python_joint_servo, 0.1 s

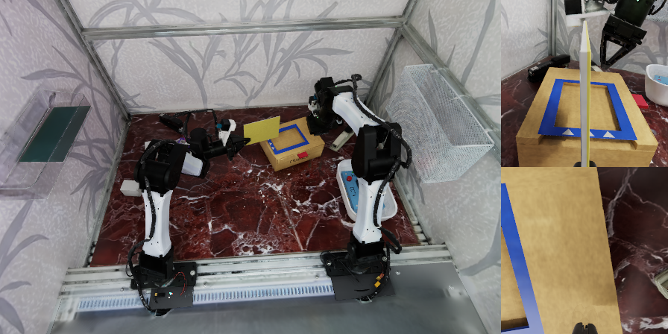R joints 5 121 106 -61 0 -2, 468 -251 112, 26 4 -96, 14 -99 0, 0. L joints -17 126 60 64 55 -5, 434 18 131, 29 -96 -2, -95 -29 11, 3. Camera -199 32 872, 57 -2 -82, -6 -100 -2
right.servo_j([0.096, 2.105, 1.858, -1.060, -0.005, -0.036])
right.gripper.move(0.000)
left.servo_j([-0.301, 2.200, 1.051, 1.117, 0.962, -0.089])
left.gripper.move(0.003)

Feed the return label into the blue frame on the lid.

left.servo_j([-0.251, 2.141, 0.998, 1.117, 1.024, 0.397])
left.gripper.move(0.000)
